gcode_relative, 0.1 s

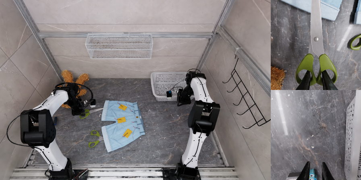R 399 -346 132, 1 20 -98, 100 -9 -1, 23. L 352 291 90, 6 -14 -99, -95 -32 -1, 21. Camera -120 -49 883, 65 -1 -76, -1 -100 1

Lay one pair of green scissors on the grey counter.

T1 G91 G1 X0.0 Y0.0 Z0.0 A0.0 B0.0 C0.0 S22.0
T2 G91 G1 X-5.4 Y-13.3 Z2.6 A0.0 B-0.1 C-0.6 S0.0
